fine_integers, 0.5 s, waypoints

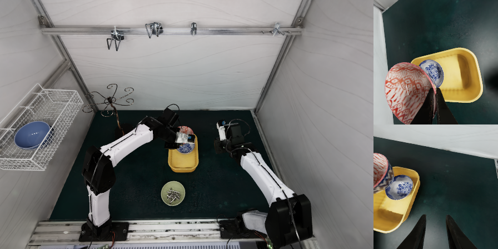R 352 -227 178, 67 16 -72, 22 -97 0, 37. L 359 -32 162, 21 -49 -85, -93 17 -32, 3. Camera -136 -46 883, 65 -2 -76, -2 -100 1
35209,-22656,17828,-28196,-3161,-11332,3694,35932,-3234,16239,17653,-22945,7999,321

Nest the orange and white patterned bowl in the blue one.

35206,-22656,17839,-28142,-3117,-11390,3766,36658,-4708,11754,18394,-23368,7144,0
